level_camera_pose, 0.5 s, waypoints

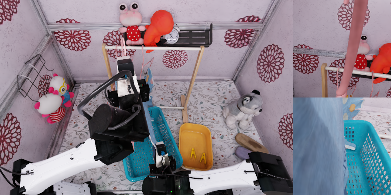R 43 706 292, -19 28 94, 98 -2 20, 6. L -64 324 361, -22 -13 97, 98 0 22, 4. Camera 886, 0 77 64, 100 1 0
R511677323481528594598498520006 L484581340478487597598500522004

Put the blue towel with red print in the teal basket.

R516688322485538591596485522000 L483579340479485597598497520000
